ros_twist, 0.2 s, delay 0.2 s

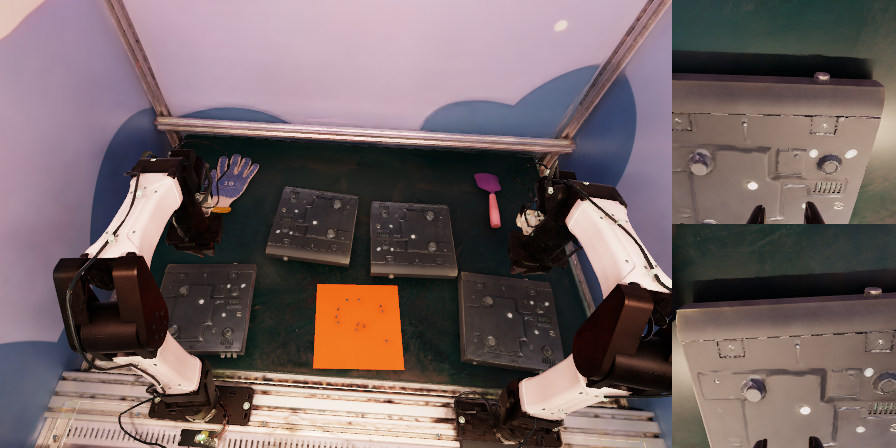R 286 -340 142, -1 1 -100, -12 -99 0, 19. L 284 336 141, -2 -1 -100, 12 -99 1, 20. Camera -92 43 851, 55 2 -84, 6 -100 2

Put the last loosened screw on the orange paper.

finished: true
